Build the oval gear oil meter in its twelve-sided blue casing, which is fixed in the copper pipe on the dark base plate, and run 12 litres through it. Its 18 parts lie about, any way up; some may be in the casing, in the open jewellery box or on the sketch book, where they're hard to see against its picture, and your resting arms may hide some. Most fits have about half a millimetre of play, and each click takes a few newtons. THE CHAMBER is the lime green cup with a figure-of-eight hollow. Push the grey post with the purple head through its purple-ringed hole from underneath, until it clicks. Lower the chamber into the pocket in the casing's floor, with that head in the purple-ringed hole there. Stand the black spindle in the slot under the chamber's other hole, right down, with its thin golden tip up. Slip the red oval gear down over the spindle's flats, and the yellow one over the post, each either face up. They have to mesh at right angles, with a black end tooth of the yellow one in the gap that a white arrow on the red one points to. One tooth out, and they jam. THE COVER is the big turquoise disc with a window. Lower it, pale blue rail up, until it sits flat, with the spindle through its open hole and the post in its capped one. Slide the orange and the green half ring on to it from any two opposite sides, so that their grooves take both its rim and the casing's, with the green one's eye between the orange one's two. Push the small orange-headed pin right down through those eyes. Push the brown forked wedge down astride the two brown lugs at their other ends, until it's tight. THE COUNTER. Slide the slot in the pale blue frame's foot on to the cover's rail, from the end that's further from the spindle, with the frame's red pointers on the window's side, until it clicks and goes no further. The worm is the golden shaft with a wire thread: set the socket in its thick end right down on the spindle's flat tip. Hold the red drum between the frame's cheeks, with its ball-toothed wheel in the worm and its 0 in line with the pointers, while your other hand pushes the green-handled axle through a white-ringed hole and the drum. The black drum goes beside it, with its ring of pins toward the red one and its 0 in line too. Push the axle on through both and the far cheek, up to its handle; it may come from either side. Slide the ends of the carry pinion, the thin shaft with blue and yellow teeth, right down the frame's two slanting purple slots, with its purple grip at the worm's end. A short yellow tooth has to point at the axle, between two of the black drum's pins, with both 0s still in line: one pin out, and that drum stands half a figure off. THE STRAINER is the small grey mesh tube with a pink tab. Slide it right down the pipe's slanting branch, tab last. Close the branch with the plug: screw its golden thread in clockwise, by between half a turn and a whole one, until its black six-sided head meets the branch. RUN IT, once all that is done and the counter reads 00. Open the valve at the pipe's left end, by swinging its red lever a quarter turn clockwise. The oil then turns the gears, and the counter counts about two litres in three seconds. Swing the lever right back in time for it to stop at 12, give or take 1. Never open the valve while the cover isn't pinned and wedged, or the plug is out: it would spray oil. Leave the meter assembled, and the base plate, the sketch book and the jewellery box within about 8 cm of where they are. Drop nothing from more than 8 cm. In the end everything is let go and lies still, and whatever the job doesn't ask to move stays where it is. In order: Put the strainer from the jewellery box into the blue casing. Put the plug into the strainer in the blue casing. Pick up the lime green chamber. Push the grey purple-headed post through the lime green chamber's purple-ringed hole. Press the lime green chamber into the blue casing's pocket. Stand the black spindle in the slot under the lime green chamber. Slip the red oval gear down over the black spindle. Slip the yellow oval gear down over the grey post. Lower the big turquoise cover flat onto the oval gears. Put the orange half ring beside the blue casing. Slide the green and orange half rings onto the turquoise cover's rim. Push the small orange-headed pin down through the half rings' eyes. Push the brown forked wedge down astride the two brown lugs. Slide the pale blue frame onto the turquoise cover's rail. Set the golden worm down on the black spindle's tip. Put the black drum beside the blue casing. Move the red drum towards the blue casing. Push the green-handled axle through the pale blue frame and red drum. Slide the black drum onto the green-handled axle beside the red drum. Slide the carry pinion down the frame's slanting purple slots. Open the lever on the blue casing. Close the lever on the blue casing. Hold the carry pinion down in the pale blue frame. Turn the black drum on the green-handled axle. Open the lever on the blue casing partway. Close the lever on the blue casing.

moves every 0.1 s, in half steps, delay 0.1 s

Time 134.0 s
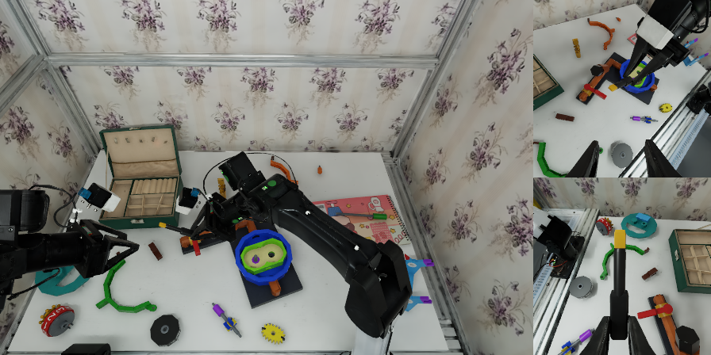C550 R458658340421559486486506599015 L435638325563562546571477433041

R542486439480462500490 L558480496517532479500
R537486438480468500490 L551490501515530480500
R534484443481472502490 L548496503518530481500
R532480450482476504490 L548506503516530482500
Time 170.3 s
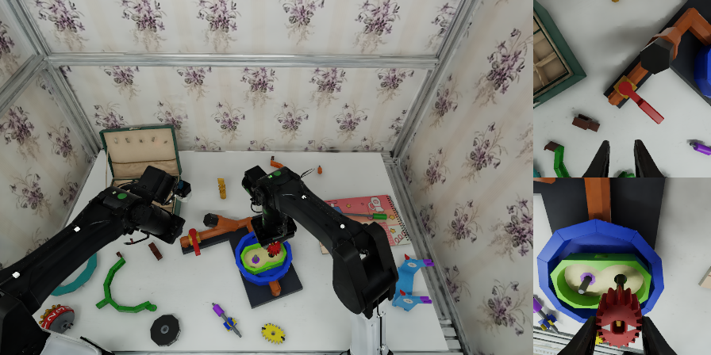C550 R505691351500600499594500533039 L441680356514593534589504454022

R499516506
R499514506
R499516506
R499516506
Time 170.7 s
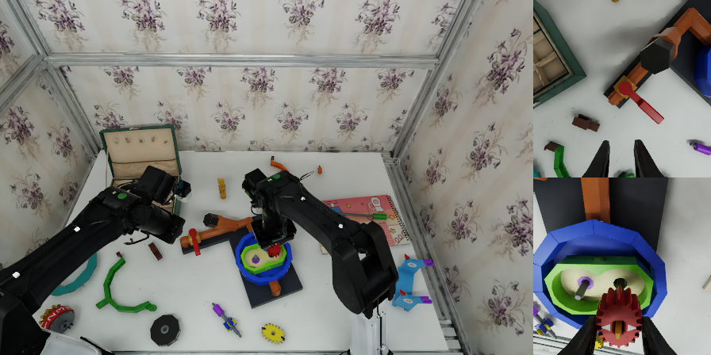C550 R505694351500600499594500533039 L441680356514593534589504454022

R501516504
R501518504
R501520504
R501518504
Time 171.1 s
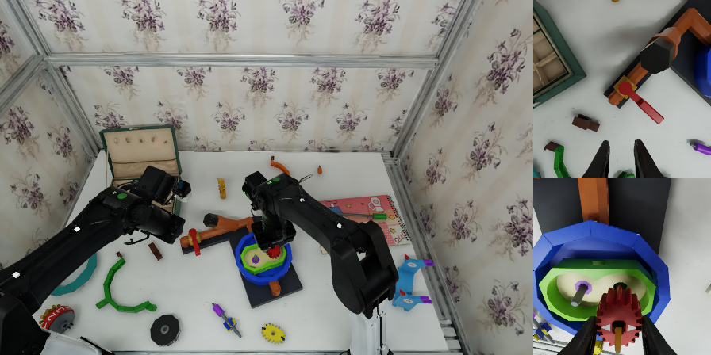C550 R505696351500600499594500533039 L441680356514593534589504454022

R499514506
R499510506
R501510504
R501512502
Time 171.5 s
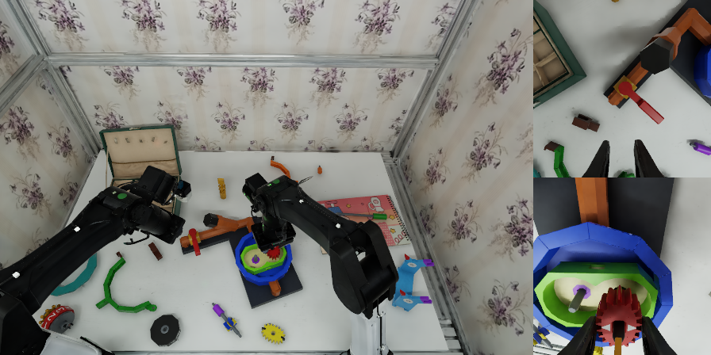C550 R505698351500600500594501533039 L441680356514593534589504454022

R501512502
R501512502
R501512502
R501512502
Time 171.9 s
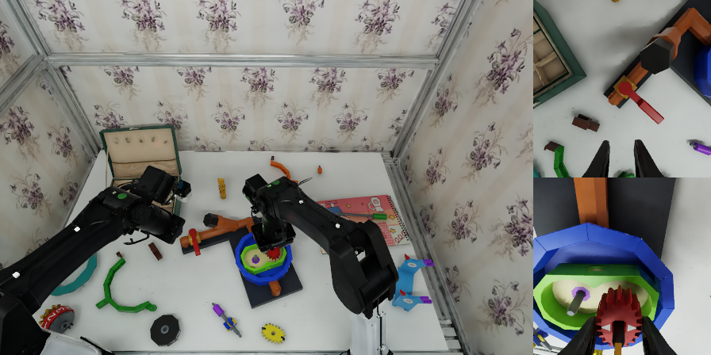C550 R505699351499600500594501533039 L441680356514593534589504454022

R501516502
R501520502
R501522502
R500524503
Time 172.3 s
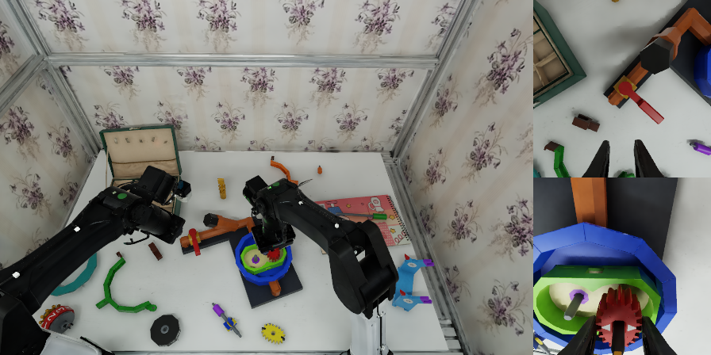C550 R505700351500600500594501533039 L441680356514593534589504454022

R500524503
R501526502
R501526502
R500524503
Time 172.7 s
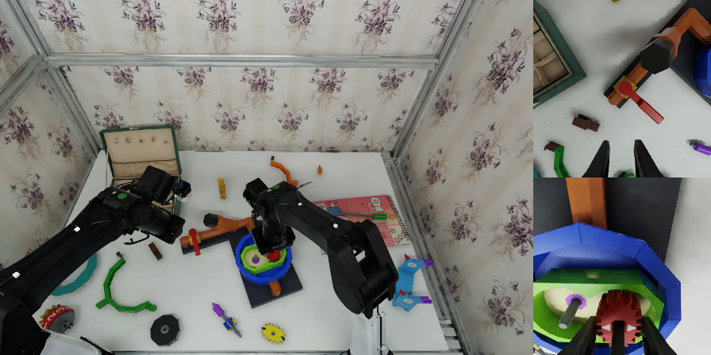C550 R505702351499600500594501533039 L441680356514593534589504454022

R500520503
R501518502
R503516500
R503516500
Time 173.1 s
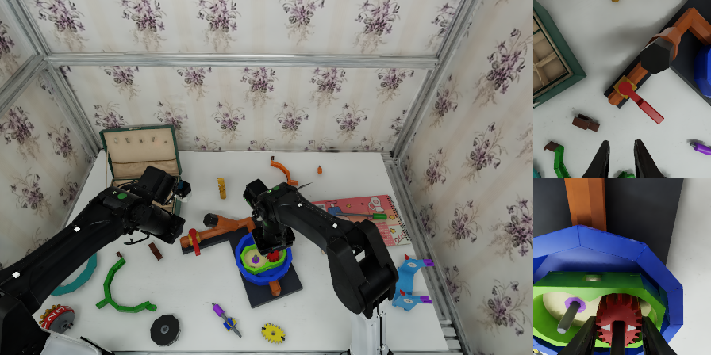C550 R505703352499600501594501533039 L441680356514593534589504454022

R501516502
R501512502
R501506502
hold
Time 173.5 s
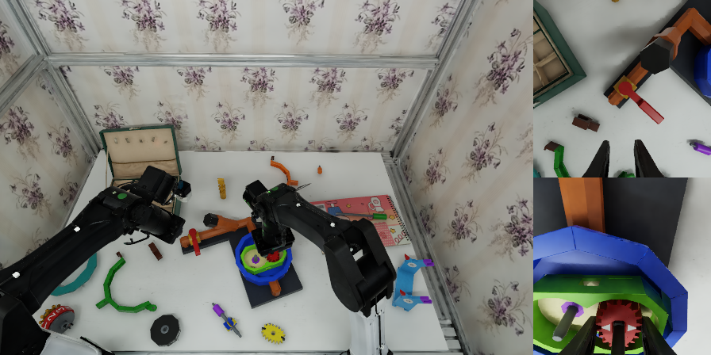C550 R505704352500600500594501533039 L441680356514593534589504454022

hold
R500502500
R498500497
R498500497500500500514
R499500498500500500507
R498498497500500500505
R498496497
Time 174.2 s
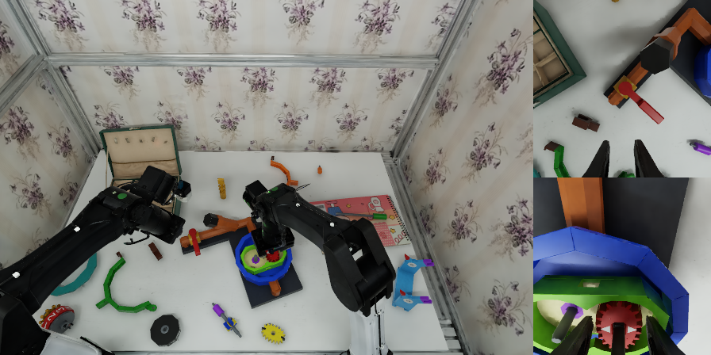C550 R505705352500600499594500533047 L441680356514593534589504454022

R498494497
R499494498
R499494498
R500476497
R500460497
R500442497
R500430500
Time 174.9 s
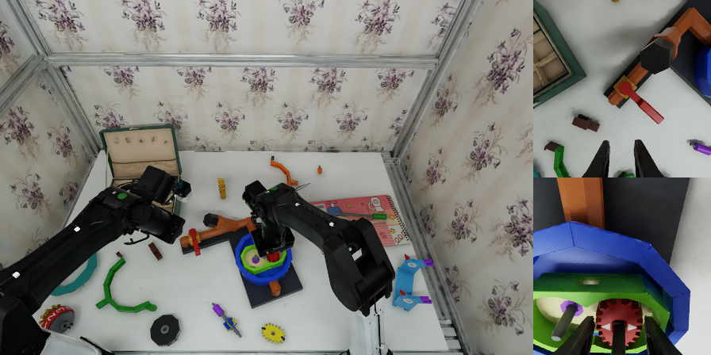C550 R505704351500600498594500533046 L441680356514593534589504454022

R513412472507490505500
R528400442512480509500
R539384416517470512500
R544380407520464512500
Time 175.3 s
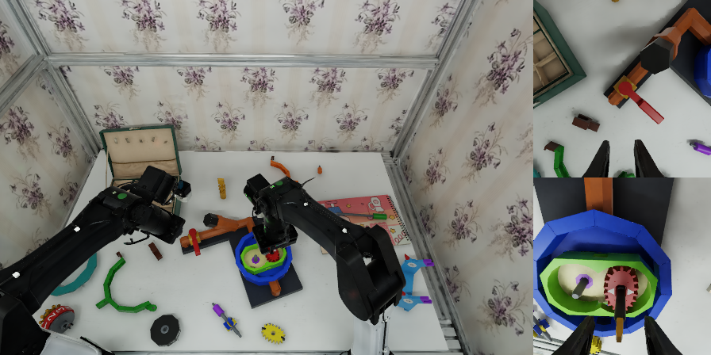C550 R506693347497600502593501537046 L441680356514593534589504454022

R541388410521460511500
R541400410519458508500
R537406408519454505500
R536406406520452502500
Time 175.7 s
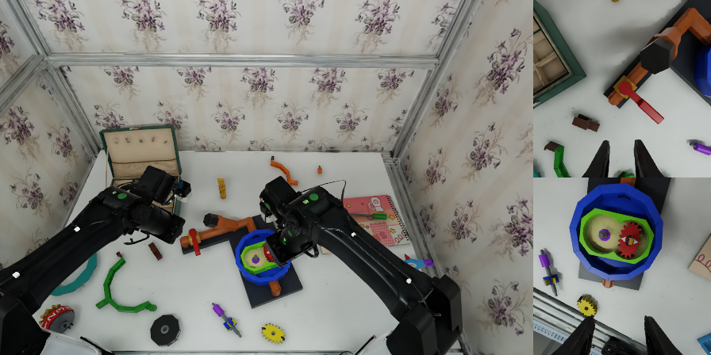C550 R511674334488598514584503553046 L441680356514593534589504454022

R532414404520450500500
R528418409522450498500
R517438418519450492500
R508456425519452488500
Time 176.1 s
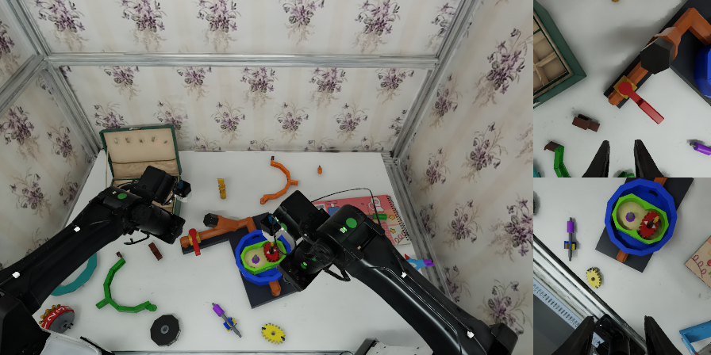C550 R514661318481596519568499573046 L441680356514593534589504454022

R496504442509460483500
R488538461504470479500
R486554478501480479500
R481566489498488481500
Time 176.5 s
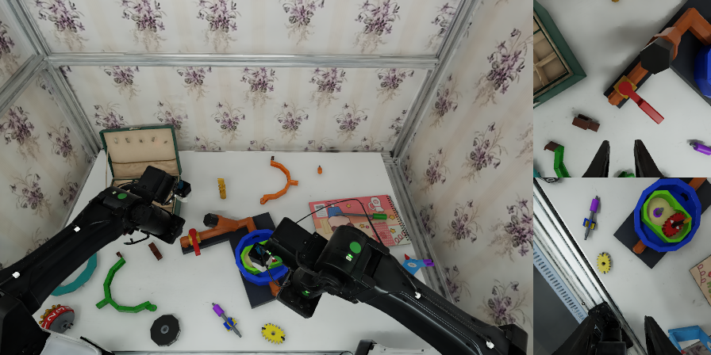C550 R512662306484597516549493587046 L441680356514593534589504454022

R476572499498494484500
R474578500495498487500
R473580501494500489500
R471580502493500491500
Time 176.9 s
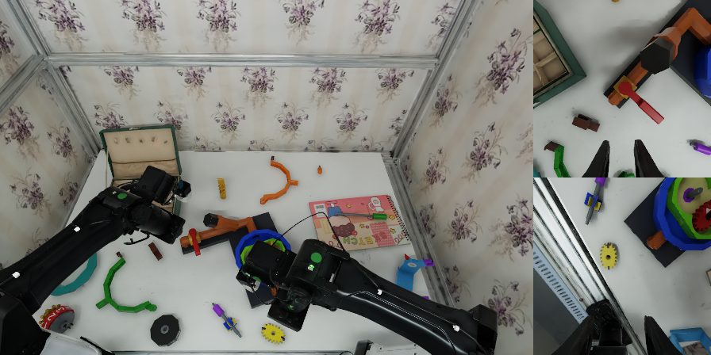C550 R510675303496599509543493590046 L441680356514593534589504454022

R471580502491502492500
R472576499491502495500
R475568497491502495500
R476556496492502499500
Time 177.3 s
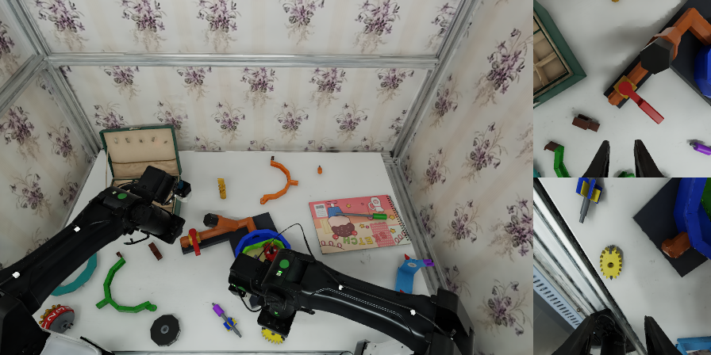C550 R507688303504600504542495591046 L441680356514593534589504454022

R479546496493502501500
R485538497494502499500
R489522499
R489520499497502500500
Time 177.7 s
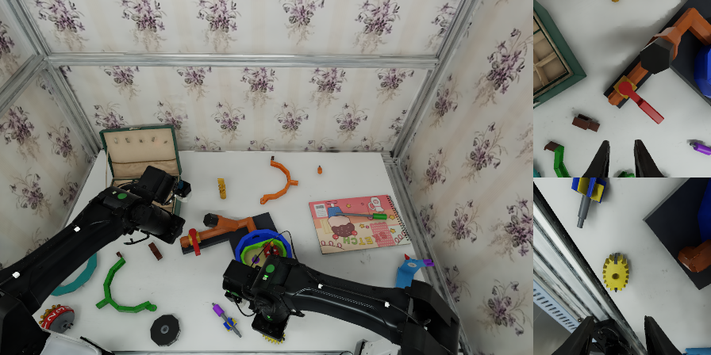C550 R505696302507600499542498591046 L441680356514593534589504454022

R493518498
R495522497496502498500
R498522497
R496520498494502499500
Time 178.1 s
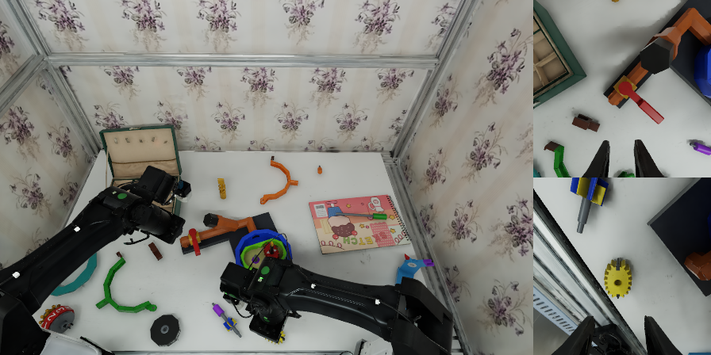C550 R504699302507600498543499590046 L441680356514593534589504454022

R498520497
R498516497496502498500
R499512498
R500506500
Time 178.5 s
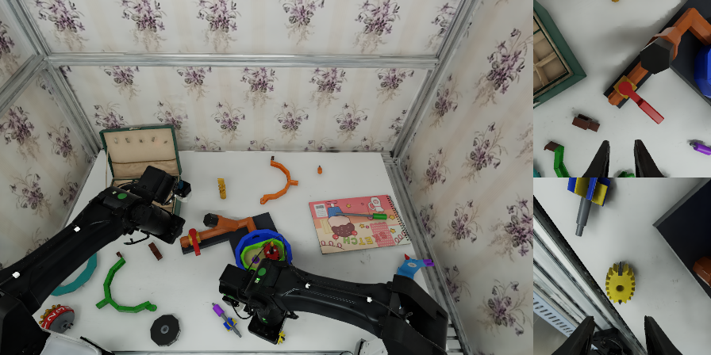C550 R504701301508600496543500590046 L441680356514593534589504454022

hold
hold
hold
R502522499
R503538498
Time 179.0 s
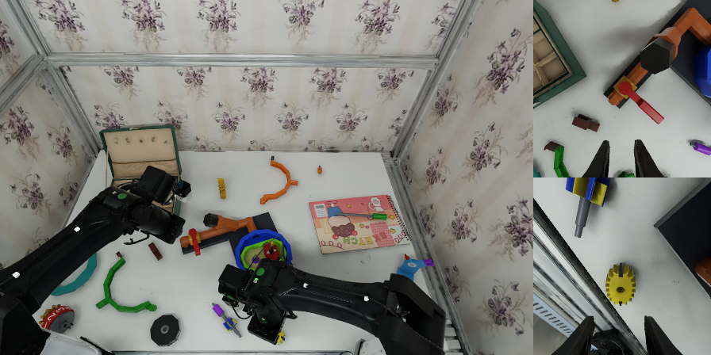C550 R503702301508600496543500590046 L441680356514593534589504454022

R503544498500500500500
R499540498
R494530502
R494526502
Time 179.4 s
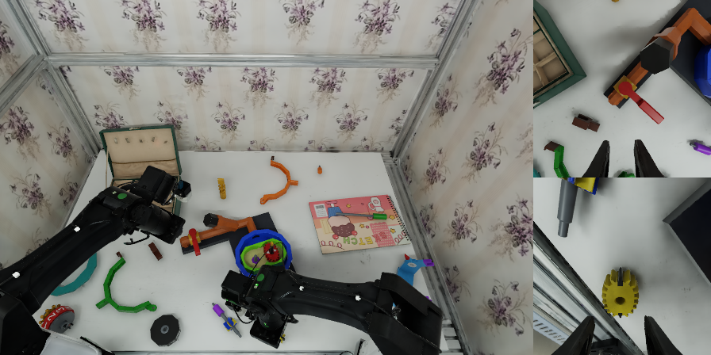C550 R505708301510599495544500590046 L441680356514593534589504454022

R496524501
R496520501
R497518500
R497518500
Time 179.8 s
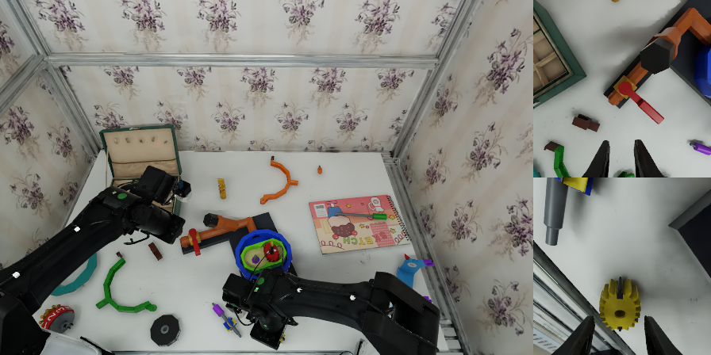C550 R505712301509600496544500590046 L441680356514593534589504454022

R499520498
R499514498
R499508498
hold
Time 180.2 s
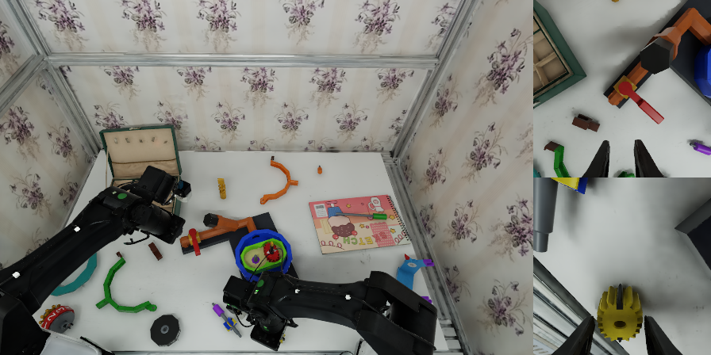C550 R505714301508600496544500590046 L441680356514593534589504454022

hold
hold
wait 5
R500500500500498500493
R500500500500498500493
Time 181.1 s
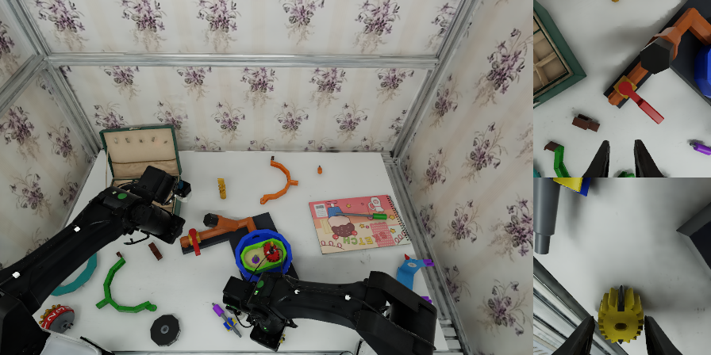C550 R505714301508600496543500590044 L441680356514593534589504454022

hold
hold
hold
hold
R500500500500500500460
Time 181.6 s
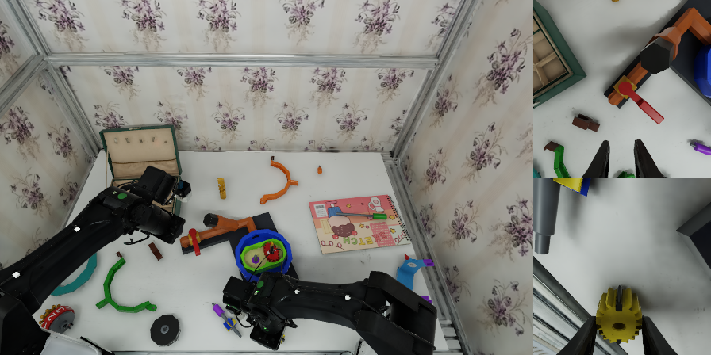C550 R505714301508600496543500590040 L441680356514593534589504454022

R501500502500500500460
R500500500500500500461
R500500500500500500461
R500500500500500500461
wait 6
R500484500 L477496493502492499500
R502470499 L453490486503484498500
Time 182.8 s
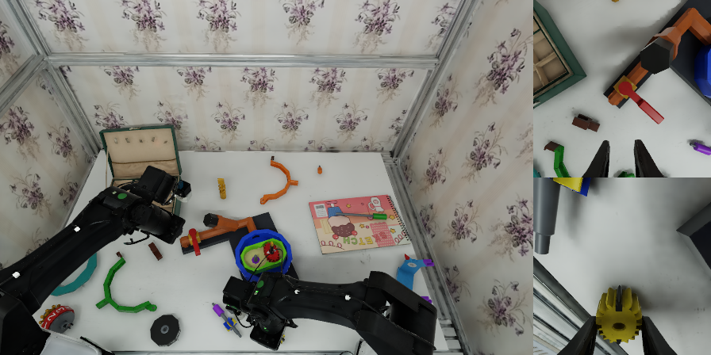C550 R505714301508600496543500590039 L441681356514593534589504454022

R502456499 L430484479505478496500
R498442501 L413468477509470495500
R495448504 L435468482509478495500
R495436507503492510490 L465480487506486498500
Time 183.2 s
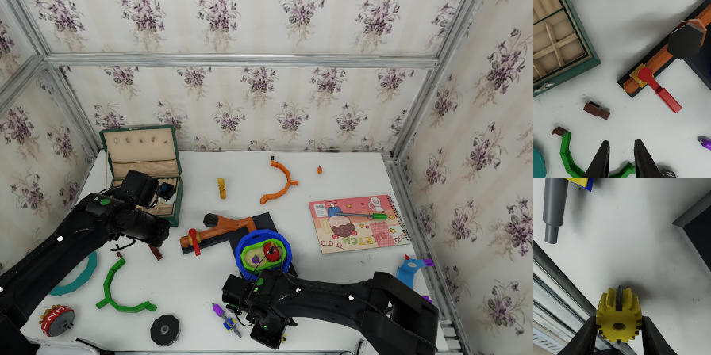C550 R505711300509599495543500590039 L431679354511592537593504463022

R495428509505484516490 L487492493502494499500
R490406516509474524490 L492498496
R486394521509466528490 L492496496
R491394530511462530490 L493496498
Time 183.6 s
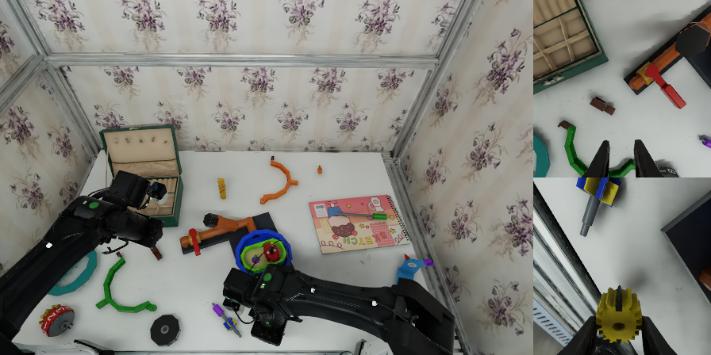C550 R503701301502600499535501594039 L429678353511592538594503465022

R497398532511456527490 L493496498
R502408542512452521490 L493496498
R501414547515448519490 L494496499
R499432564515446513490 L496496498
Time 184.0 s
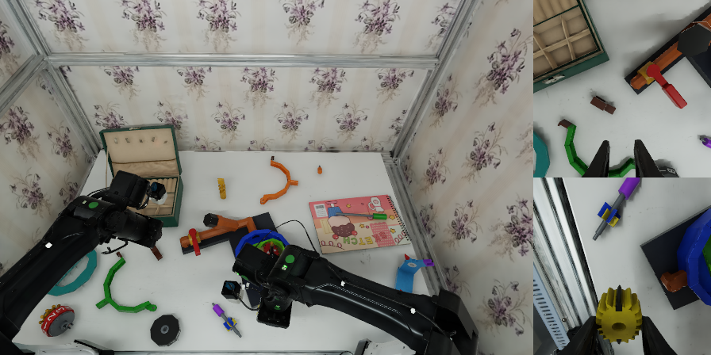C550 R502688308488599503517499598039 L429678353510592538594503467022

R500446574515444509490 L499496498
R499462557511456504490
R494486561508460497490
R491500566505464491490
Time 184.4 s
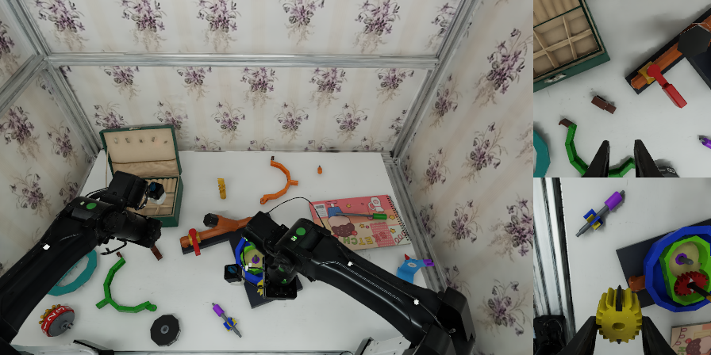C550 R502681319484599506497493600039 L428678352510592539594503467022

R485506578506466488490
R484514586505472486490
R484518584505474483490
R483520582506476482490
